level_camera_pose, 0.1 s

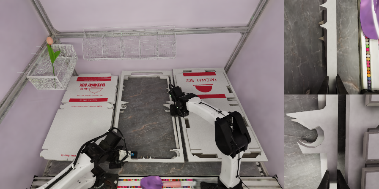R 189 822 473, 1 96 28, 100 -1 -2, 13. L -112 824 202, 46 89 4, -2 6 -100, 13. Camera 876, -3 79 61, 100 3 0
R547705368501596528600499498013 L472706300546589504498506400013

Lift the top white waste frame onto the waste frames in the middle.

R545711368500597526600500500000 L472709299546589502500502400000
